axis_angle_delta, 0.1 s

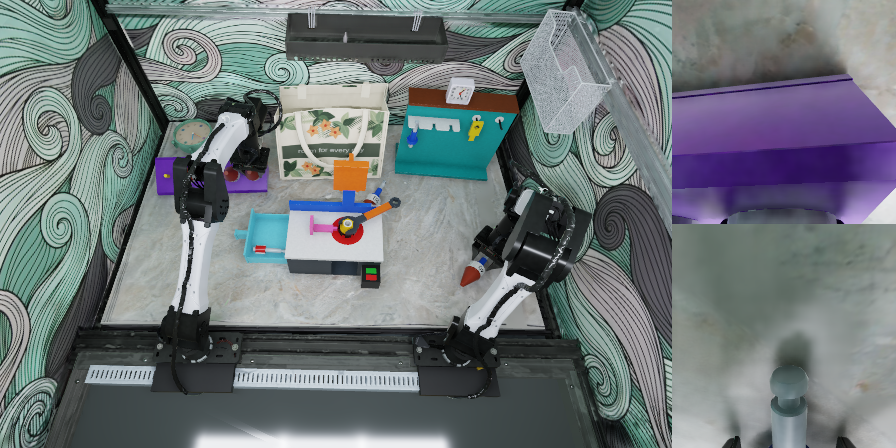R 238 -417 19, -13 12 -98, -69 -72 0, 44. L 498 233 58, 8 9 -99, -8 -99 -9, 44. Camera -194 -12 931, 51 0 -86, 1 -100 1

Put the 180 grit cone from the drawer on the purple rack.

right position: 0.0 0.0 0.0; rotation: 0.26 -0.54 -0.80 0.1; gripper: 4.4
left position: 0.0 0.0 0.2; rotation: 0.41 0.15 -0.90 0.5; gripper: 0.0
